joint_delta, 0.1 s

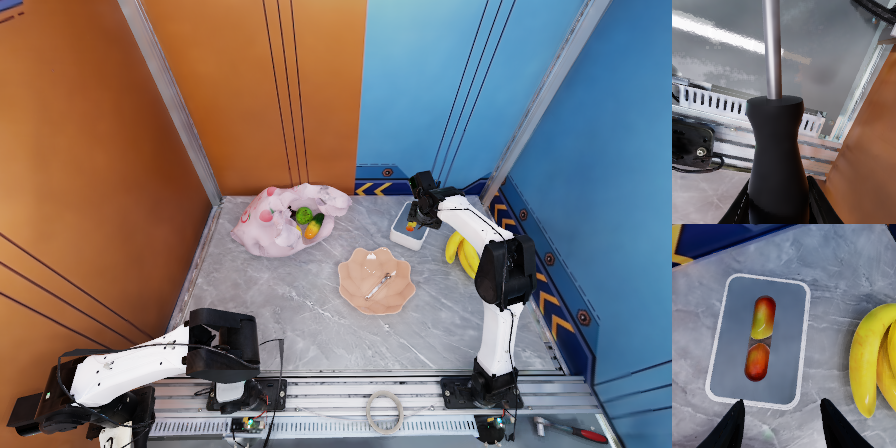R joints 15 118 104 -50 21 33, 494 -228 154, 50 -23 -84, -39 -92 2, 56. L joints 104 71 58 -75 -6 -92, -68 489 141, -10 1 -99, -27 96 4, 36. Camera -142 78 876, 65 -1 -76, -1 -100 0

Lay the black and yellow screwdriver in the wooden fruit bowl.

R500500500500500500501 L375475485466502491494
